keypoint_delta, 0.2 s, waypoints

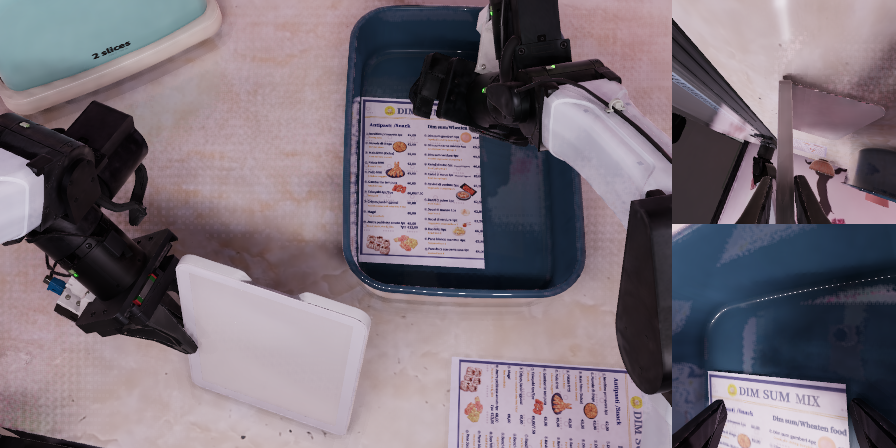R 137 774 467, -30 83 46, 92 38 -8, 85. L -138 714 179, 58 70 -43, 32 29 90, 14. Camera 808, 0 93 38, 100 0 0

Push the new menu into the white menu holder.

R508523494466464486445503490 L500500500491500488501508513
